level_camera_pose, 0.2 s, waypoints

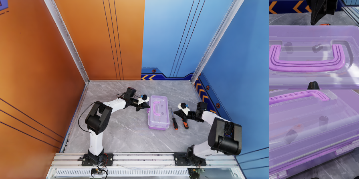R 315 772 424, -79 44 43, 48 1 88, 0. L 104 735 454, 93 33 -13, -14 -1 -99, 0. Camera 880, 0 76 65, 100 0 0
R579693356421544543548501588000 L526684363593533487486499401000

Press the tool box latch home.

R579693356421544543548500587001 L527694366593535489489500401000
